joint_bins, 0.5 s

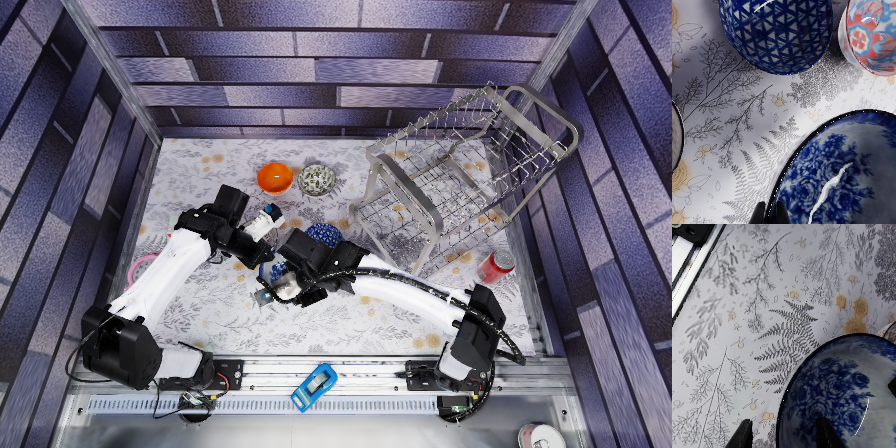R joints 63 97 86 -51 -12 -54, 165 79 167, 2 49 -87, 88 41 26, 35. L joints -20 83 67 -60 26 18, 256 139 144, 8 -48 -88, -66 -68 31, 5. Camera -86 -17 980, 46 -1 -89, 0 -100 1

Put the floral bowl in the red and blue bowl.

127 130 123 135 128 127 99 128 128 128 128 128 128 0
